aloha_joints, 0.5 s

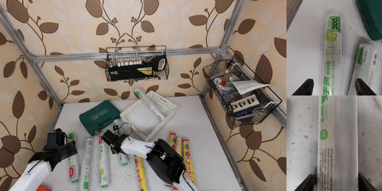R joints 52 131 98 -34 19 35, 362 75 17, 48 9 -87, 23 -97 3, 65. L joints -1 70 46 -33 -10 -17, 308 342 119, 53 19 -83, 35 -94 0, 65. Camera -55 -57 869, 70 -3 -72, -7 -100 -2
[-0.021, 1.229, 0.795, -0.584, -0.183, -0.290, 0.70, 0.910, 2.293, 1.708, -0.597, 0.333, 0.607, 0.70]

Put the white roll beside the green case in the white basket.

[-0.021, 1.229, 0.795, -0.584, -0.183, -0.290, 0.70, 0.908, 2.293, 1.708, -0.597, 0.330, 0.607, 0.38]
